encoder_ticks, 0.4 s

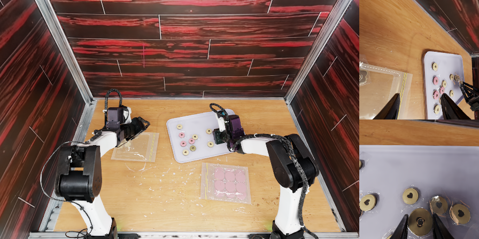R joints 19 114 62 11 -1 4, 475 -132 49, 69 26 -67, 30 -95 -6, 29. L joints -1 103 62 -2 28 -35, 461 218 112, 63 -48 -62, 11 -73 68, 53. Camera -126 52 899, 63 0 -78, 0 -100 0
2259,3343,2754,2170,2041,2095,29,2034,3218,2749,2026,2363,1649,53

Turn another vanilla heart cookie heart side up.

2254,3363,2722,2175,2053,2048,26,2026,3077,2558,2242,2161,1877,54
